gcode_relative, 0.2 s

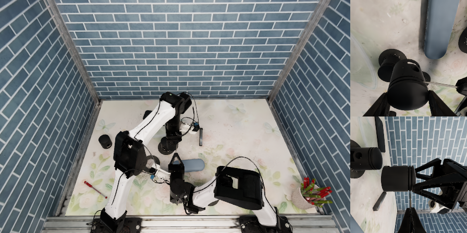R 259 56 141, 100 1 0, 0 1 100, 2. L 341 68 160, -1 1 -100, -100 -9 1, 56. Camera -130 62 889, 64 0 -77, -1 -100 0

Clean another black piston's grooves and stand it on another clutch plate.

T1 G91 G1 X-0.1 Y-0.4 Z0.0 A0.0 B0.0 C0.0 S0.0
T2 G91 G1 X0.0 Y0.0 Z0.0 A0.0 B0.0 C0.0 S15.8
